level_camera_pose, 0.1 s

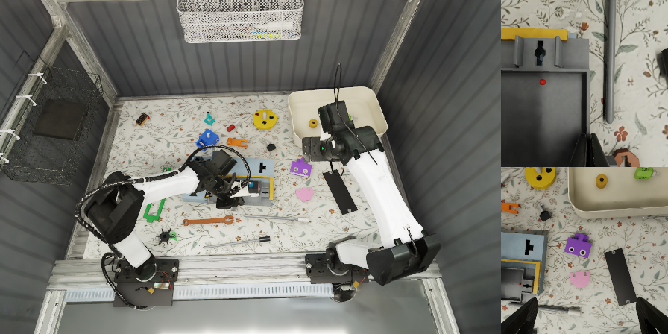R 193 708 464, -2 87 50, 100 0 3, 93. L -57 906 387, 51 86 -5, -5 -2 -100, 3. Camera 959, -2 86 50, 100 3 0
R548677366498587550600500503093 L486726347551586495495498400003

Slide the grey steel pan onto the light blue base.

L486726350550586497494500400001
